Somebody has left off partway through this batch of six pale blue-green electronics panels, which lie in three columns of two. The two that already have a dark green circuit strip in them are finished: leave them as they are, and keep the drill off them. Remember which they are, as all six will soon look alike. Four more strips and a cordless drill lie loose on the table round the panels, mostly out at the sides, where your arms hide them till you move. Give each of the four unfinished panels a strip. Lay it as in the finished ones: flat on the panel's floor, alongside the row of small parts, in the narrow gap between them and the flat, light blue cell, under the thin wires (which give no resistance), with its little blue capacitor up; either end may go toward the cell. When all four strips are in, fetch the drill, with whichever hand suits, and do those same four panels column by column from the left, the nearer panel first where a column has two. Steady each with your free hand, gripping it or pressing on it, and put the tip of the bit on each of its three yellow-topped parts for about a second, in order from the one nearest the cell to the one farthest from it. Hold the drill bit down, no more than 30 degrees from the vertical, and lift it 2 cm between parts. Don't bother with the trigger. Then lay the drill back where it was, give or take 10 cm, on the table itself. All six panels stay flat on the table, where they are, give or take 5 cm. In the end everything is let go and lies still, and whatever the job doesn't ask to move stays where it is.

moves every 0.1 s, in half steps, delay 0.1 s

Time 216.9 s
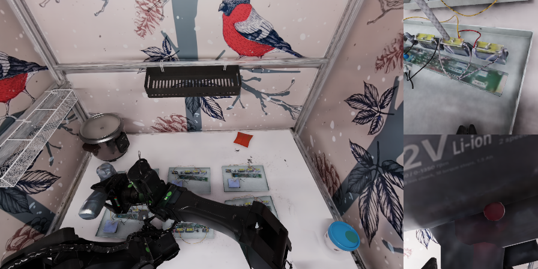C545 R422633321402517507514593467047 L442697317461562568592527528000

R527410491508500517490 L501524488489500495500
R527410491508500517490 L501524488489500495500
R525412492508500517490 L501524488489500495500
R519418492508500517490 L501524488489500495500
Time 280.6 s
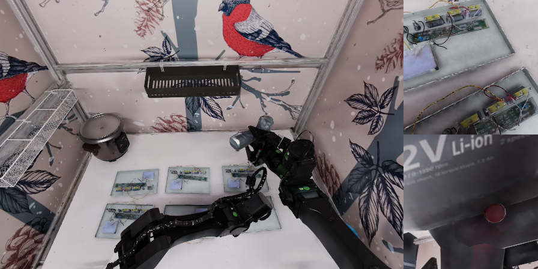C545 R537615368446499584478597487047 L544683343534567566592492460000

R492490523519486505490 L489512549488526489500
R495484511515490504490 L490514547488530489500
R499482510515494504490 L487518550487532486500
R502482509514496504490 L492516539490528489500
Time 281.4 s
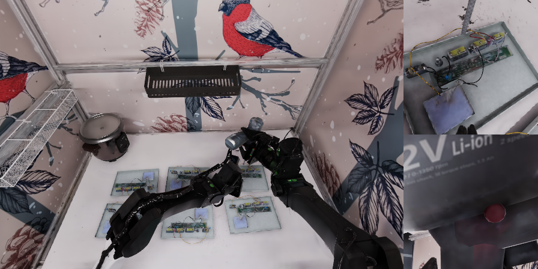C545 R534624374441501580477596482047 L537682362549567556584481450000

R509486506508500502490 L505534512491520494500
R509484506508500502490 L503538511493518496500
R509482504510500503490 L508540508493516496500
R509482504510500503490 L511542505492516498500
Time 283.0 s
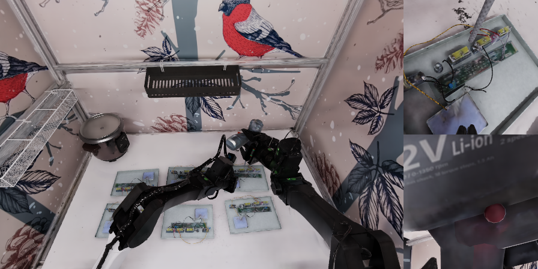C545 R536627376441504580477595479047 L536688367557568547578475443000

R499482498510500501490 L499494502
R499482498508500500490 L499496502
R499482498508500500490
R501482498508500500490
R501482498508500500490
R501482498508500500490
R499482498508500500490
R501482498508500500490
R501482498508500500490
R501482498508500500490
R501484498508500502490
R501484498508500502490
R500484500508500502490
R500484500508500502490
R497492512506500502490 L501514504
R497500520 L502526507
R496502524504500501490 L502530507
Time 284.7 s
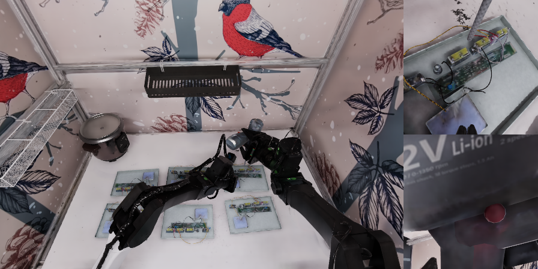C545 R536627376441503580477595479047 L536687368558567548577474442000

R498502522 L501542504
R498502516 L500546500
R499498512 L501544498
R499496512 L499538498
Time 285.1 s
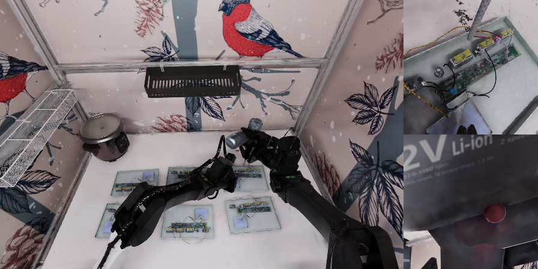C545 R535627377441504580477595479047 L536690369558566548577474442000

R499496512 L497540495
R499496512 L495544495
R499496510 L496550493
R500492506506500502490 L494556492497500505500
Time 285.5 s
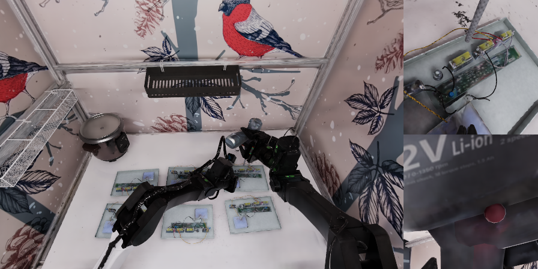C545 R535629378441505580478595477047 L537691370559565549577474442000

R499484502508500502490 L492552492494500507500
R500480500510500501490 L490548489494500507500
R500478500510500501490 L490542489494500507500
R500478500510500501490 L490540489495500505500
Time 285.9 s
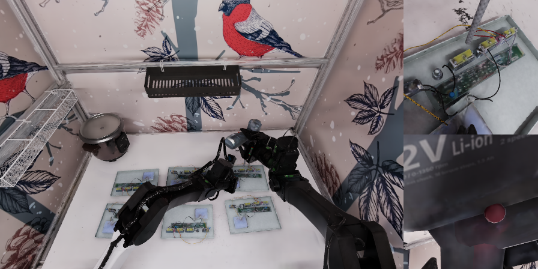C545 R535630379441506580478595477047 L537692370559565549577474442000

R500478500510500501490 L490540489495500505500
R500480500510500503490 L491540487495500505500
R501480498510500503490 L492536490495500505500
R501480498508500502490 L496524493
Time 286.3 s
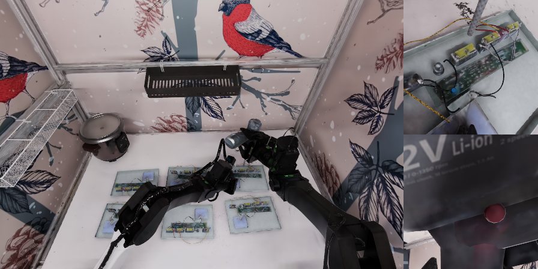C545 R535629379441506580478595477047 L537694369558565549577474442000

R501480498508500502490 L494524492495500505500
R501480498510500501490 L494524492495500505500
R501480498510500501490 L494522492495500505500
R501482498508500502490 L494522492495500505500
R500482500508500502490 L494522492495500505500
R501482498508500500490 L494522492495500505500
R499490502506500502490 L494520492495500505500
R500498506 L494520492495500505500
R499508510502500501490 L494520492497500505500
R498516514500500500490 L494522492497500505500
R498522514 L494520492495500505500
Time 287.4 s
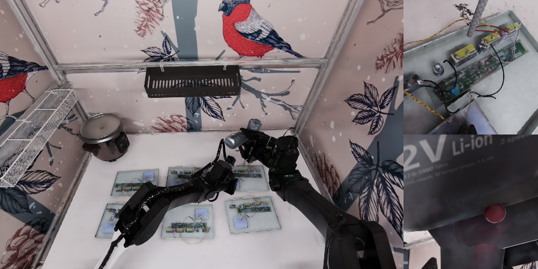C545 R535630379441506580478595476047 L537694369559564549577474442000

R498518514500500500490 L494520492494500507500
R497514510500500500490 L494520492494500507500
R498512506498500499490 L494520492494500507500
R499514504496500499490 L494520492495500505500
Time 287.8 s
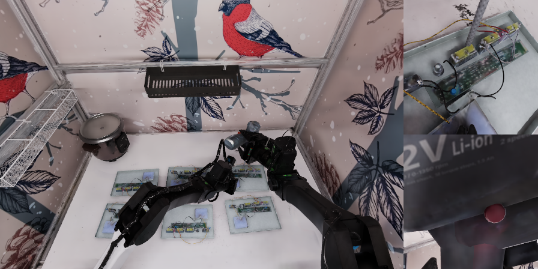C545 R535633380441508580478594474047 L537694369559564549577474442000

R501520504494502500490 L494518492495500505500
R501522504494502500490 L494518492495500505500
R501522504494502500490 L494520492494500507500
R501522504494502500490 L494520492494500507500
R501522504494502500490 L494520492494500507500
R503522505494502500490 L494520492495500505500
R503522505494502500490 L494518492495500505500
R501520504494500500490 L494520492495500505500
R499520504494500500490 L494520492494500507500
R499518502494500500490 L494520492494500507500
R500516500494500500490 L494520492494500507500
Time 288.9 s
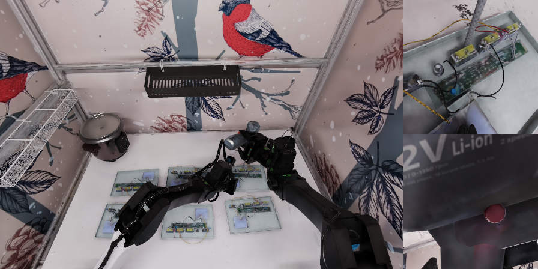C545 R535635381441509580478594473047 L537694369559564549577474442000

R501508498 L494520492495500505500
R501506496 L494518492495500505500
R501506496 L494518492495500505500
R499504496 L492520492494500507500
R499504498 L492520492494500507500
R499502498 L494518492497500505500
R499500498498500499490 L494518492497500505500
R501472490508500502490 L494518492497500505500
R503444482516500502490 L494518492495500505500
R505418474524500504490 L494518492495500505500
R502390468534500505490 L494518492495500505500
R525388469534504503490 L494518492497500505500
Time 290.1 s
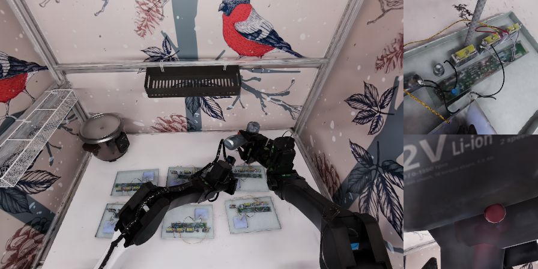C545 R535633380441508581477594474047 L537694369559564549577473442000

R542396474535508501490 L493518494497500505500
R549412480533510498490 L493518494497500505500
R550428484530512497490 L493518494495500505500
R532448488523508498490 L493518494495500505500
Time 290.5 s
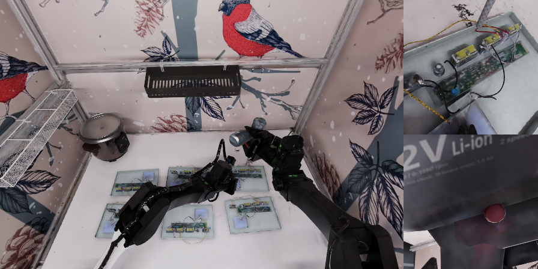C545 R541627379445504583475594479047 L537694369559564549577473442000

R516458488519504497490 L494518492497500505500
R509462490519504497490 L493518494497500505500
R506464491520502495490 L493518494497500505500
R506468493518502494490 L494518492495500505500
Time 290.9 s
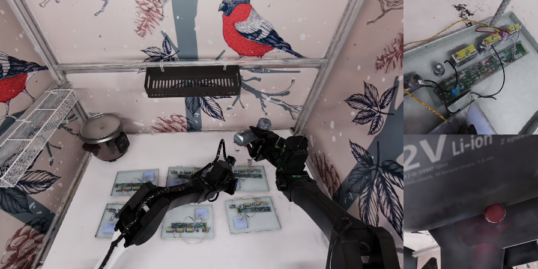C545 R543628379446505584474594478047 L537694369559564549577473442000

R508470494518502494490 L494518492494500507500
R505474495516502496490 L493518494495500505500
R507474496516502494490 L493518494497500505500
R507472496518502494490 L493518494497500505500
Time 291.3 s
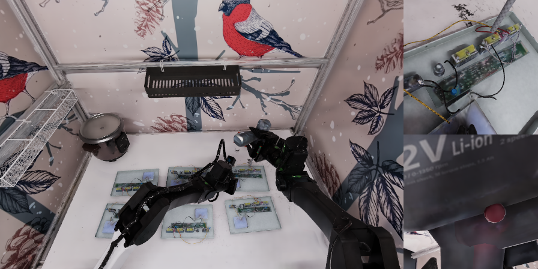C545 R543629379446506584474593476047 L537694369559564549577473442000

R505470495518502494490 L493518494497500505500
R505468497520502495490 L493518494495500505500
R505466497520502495490 L493518494495500505500
R505466497520502495490 L493518494497500505500
R505466497520502495490 L493518494497500505500
